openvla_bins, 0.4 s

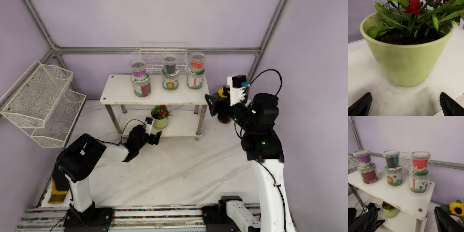R 154 -79 602, -47 -63 62, 88 -35 32, 77. L -117 77 963, 39 -39 83, 90 36 -26, 91. Camera 885, 1 -64 -77

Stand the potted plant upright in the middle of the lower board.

128 128 128 128 128 128 213 119 138 108 128 130 128 255
